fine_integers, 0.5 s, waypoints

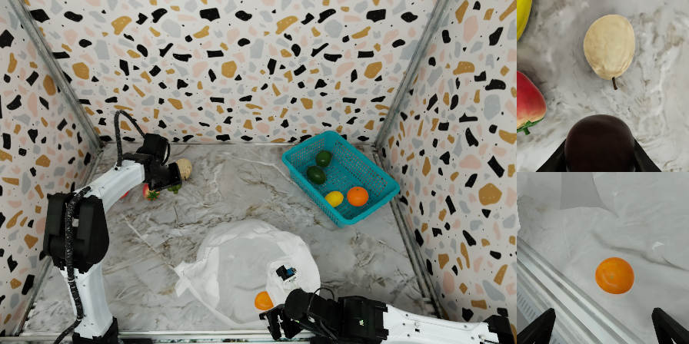R 85 -117 100, 36 55 -75, 51 -79 -33, 92. L 490 211 90, 44 -12 -89, 21 -95 23, 46. Camera -121 -55 888, 63 -2 -77, -1 -100 1
8505,-11712,9957,-24939,-5858,-6975,9188,49026,21129,9003,28620,3793,6498,4560

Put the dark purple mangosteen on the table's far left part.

8965,-11181,10449,-24559,-5665,-7510,9274,49892,20933,7938,28563,3723,6436,3427
